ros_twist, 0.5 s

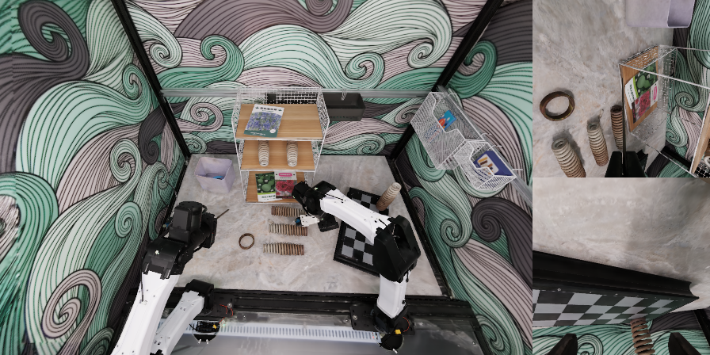R 315 -140 121, 25 -45 -86, 96 23 16, 65. L 210 275 246, 70 -9 -71, 70 -9 70, 3. Camera -101 60 897, 61 7 -79, 8 -100 -2

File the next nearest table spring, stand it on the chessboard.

right_twist: {linear: {x: -0.051, y: 0.109, z: -0.009}, angular: {x: 0.15, y: 0.00, z: -0.06}}
right_gripper: {position: 0.066}
left_twist: {linear: {x: 0.000, y: 0.000, z: 0.000}, angular: {x: 0.00, y: 0.00, z: 0.00}}
left_gripper: {position: 0.000}
